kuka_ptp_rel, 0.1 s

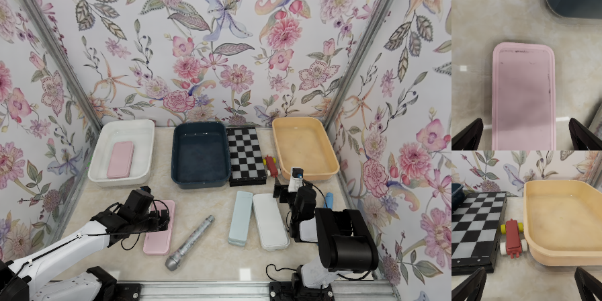R joints -3 90 15 58 -2 -2, 372 -314 99, 96 -1 -28, 0 -100 1, 94. L joints -31 63 30 -28 -4 -33, 227 184 67, 46 -18 -87, 0 -98 20, 92. Camera -138 -58 888, 64 -1 -77, -1 -100 1

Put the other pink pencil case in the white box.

L: PTP_REL {A1 0.07, A2 -0.17, A3 -0.24, A4 0.18, A5 0.09, A6 0.09}
L: GRIP(93.6)
